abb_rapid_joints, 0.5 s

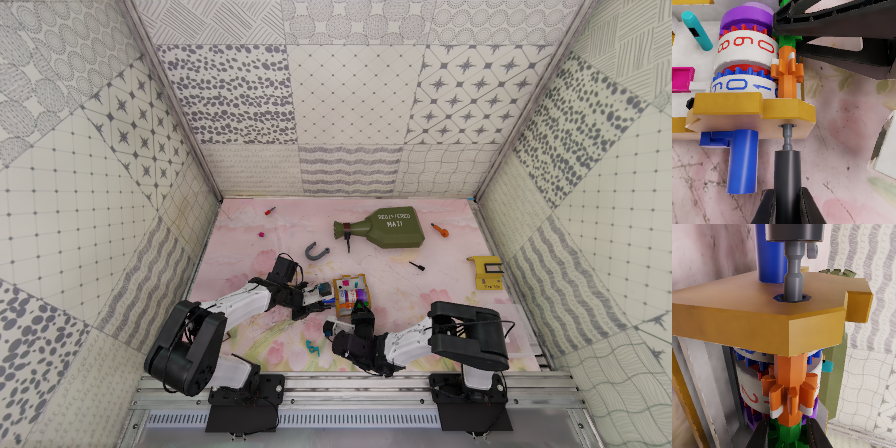R joints 79 107 39 16 66 -40, 216 -14 50, 94 5 -33, 33 2 94, 23. L joints -22 80 34 -20 37 55, 213 109 56, 7 -69 -72, -100 -9 -1, 14. Camera -128 62 882, 63 0 -77, 0 -100 0
T_ROB_R: MoveAbsJ [78.6,106.9,38.6,16.4,65.7,-40.4], vmax, fine, tool0;
T_ROB_R: g_MoveTo 22.6;
T_ROB_L: MoveAbsJ [-21.8,79.8,33.9,-19.8,36.6,55.4], vmax, fine, tool0;
T_ROB_L: g_MoveTo 14.4;

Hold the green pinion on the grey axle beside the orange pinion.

T_ROB_R: MoveAbsJ [79.4,106.9,40.1,20.3,62.8,-41.2], vmax, fine, tool0;
T_ROB_R: g_MoveTo 19.7;
T_ROB_L: MoveAbsJ [-25.0,82.3,35.1,-15.5,37.4,53.3], vmax, fine, tool0;
T_ROB_L: g_MoveTo 0.0;
